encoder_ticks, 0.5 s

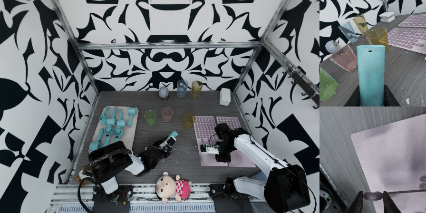R joints 12 70 43 -66 -1 -66, 158 -270 69, -6 1 -100, 98 -21 -6, 27. L joints -60 97 21 62 -25 16, 259 6 100, 80 -54 -24, -59 -72 -37, 31. Camera -119 66 887, 62 -1 -78, -1 -100 0
2187,2841,2535,1296,2038,1294,27,1364,3153,2287,2754,1765,2233,31

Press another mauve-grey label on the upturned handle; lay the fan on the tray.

2254,2945,2709,1198,1949,1652,21,1365,3149,2299,2786,1753,2232,19
